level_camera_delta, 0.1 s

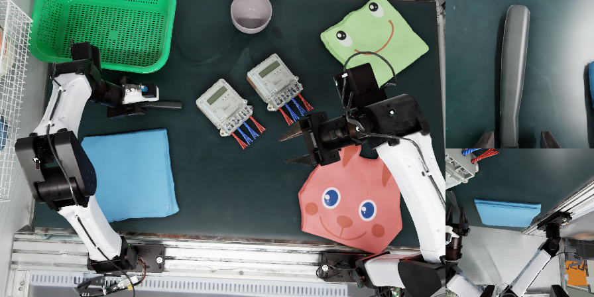R 137 703 94, -70 70 -17, 27 4 -96, 45. L -230 917 246, 50 87 -2, 2 -3 -100, 39. Camera 940, 0 99 13, 100 0 0

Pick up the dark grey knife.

R500500500500500500501 L505514505503499500501
